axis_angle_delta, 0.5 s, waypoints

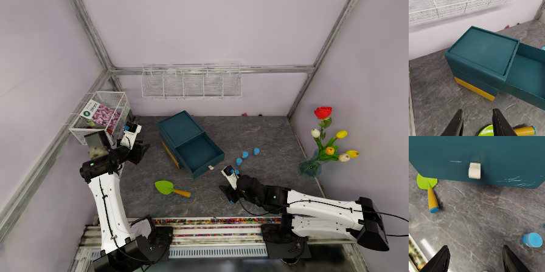R 177 -38 166, 57 55 -61, 68 -73 -2, 54. L 281 306 331, 75 -42 -51, -48 -88 1, 34. Camera -126 70 891, 62 -2 -78, -2 -100 1

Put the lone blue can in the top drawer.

right position: -2.9 -5.4 -8.9; rotation: -0.68 0.55 0.48 13.0; gripper: 5.4
left position: 0.0 0.0 0.0; gripper: 3.4
